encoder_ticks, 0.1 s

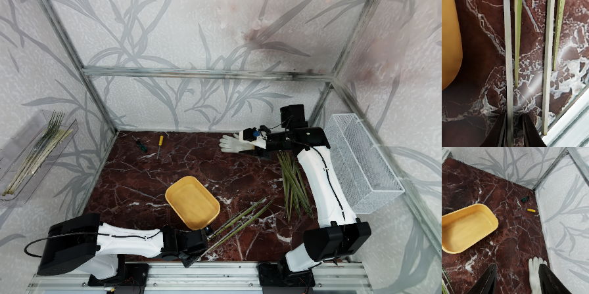R joints 8 89 103 -64 -50 -75, 337 -130 370, 29 81 -51, 90 -5 44, 44. L joints -76 86 37 -25 -7 -22, 84 46 14, 17 -23 -96, -80 -61 0, 20. Camera -109 -39 895, 64 -2 -77, 0 -100 3
2136,3066,3218,1314,1484,1199,44,1187,3029,2464,1768,1968,1796,20

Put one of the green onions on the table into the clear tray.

2136,3066,3218,1314,1484,1199,45,1187,3029,2464,1768,1968,1796,3
